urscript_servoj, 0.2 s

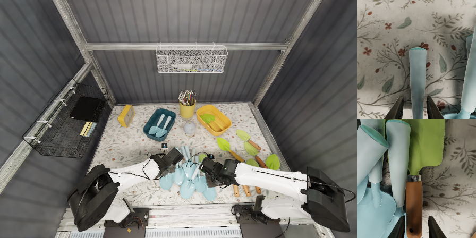R joints 56 81 44 -45 9 48, 149 -119 41, 18 2 -98, 14 -99 0, 34. L joints -47 87 43 -29 -21 -46, 239 133 33, 44 5 -90, 4 -100 -3, 33. Camera -49 60 799, 63 -1 -78, -2 -100 -1
servoj([0.9812, 1.4181, 0.7598, -0.7933, 0.1613, 0.8464]) # right
rq_move(162) # right
servoj([-0.8265, 1.5176, 0.7441, -0.5105, -0.3658, -0.8083]) # left
rq_move(164) # left

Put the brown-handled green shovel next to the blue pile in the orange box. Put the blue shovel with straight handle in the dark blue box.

servoj([0.9648, 1.4626, 0.7393, -0.7315, 0.1414, 0.8182]) # right
rq_move(163) # right
servoj([-0.8123, 1.5434, 0.7255, -0.4447, -0.3418, -0.7898]) # left
rq_move(162) # left
